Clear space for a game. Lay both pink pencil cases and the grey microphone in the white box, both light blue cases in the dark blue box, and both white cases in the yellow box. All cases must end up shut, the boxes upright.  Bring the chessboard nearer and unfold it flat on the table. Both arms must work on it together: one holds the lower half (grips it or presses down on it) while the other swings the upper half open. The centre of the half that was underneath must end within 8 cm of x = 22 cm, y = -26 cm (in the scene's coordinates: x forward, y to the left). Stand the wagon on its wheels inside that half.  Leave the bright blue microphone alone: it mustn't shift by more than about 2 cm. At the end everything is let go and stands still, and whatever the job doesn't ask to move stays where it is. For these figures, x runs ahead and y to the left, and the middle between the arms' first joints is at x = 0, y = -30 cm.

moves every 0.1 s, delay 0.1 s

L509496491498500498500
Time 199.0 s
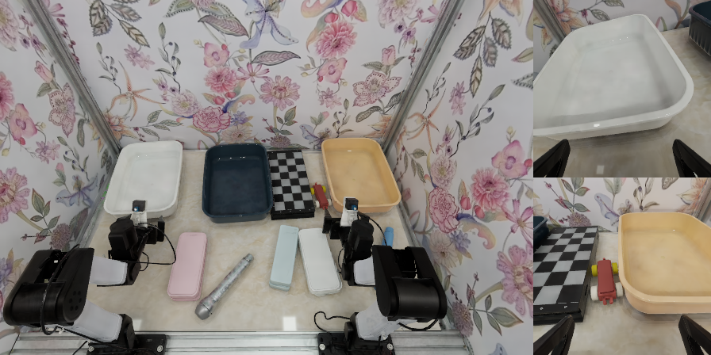C550 R566699382499527596600499501094 L404705380488539591598519504094

L518493483495500497500
L525492475491499494500
L527496471488498492500
L524508467481496490500
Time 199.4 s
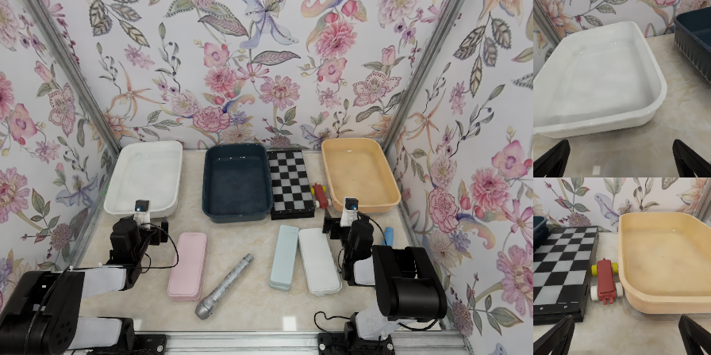C550 R566699382499527596600499501094 L412699375493540591599515501094

L522514466477496489500
L522513466475496488500
L522510465474496488500
L523510464473497488500
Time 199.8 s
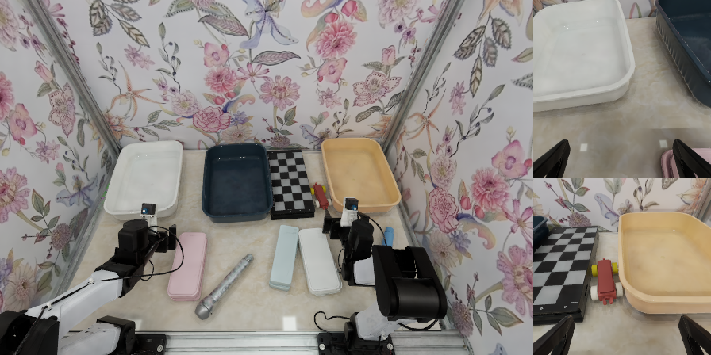C550 R566699382499527596600499501094 L422700366500557582600504498094

L524510462473497488500
L524510461474498488500
L526509461475500488500
L517505471482499491500
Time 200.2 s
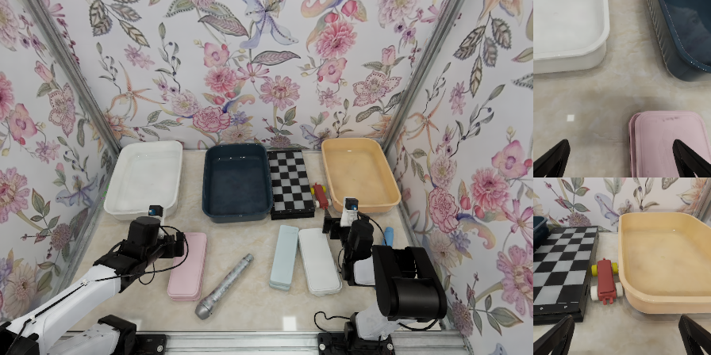C550 R566699382499527596600499501094 L430702356507575566600492497094

L516502474485499492500
L516501477488499493500
L518498479490500493500
L513495485493500495500
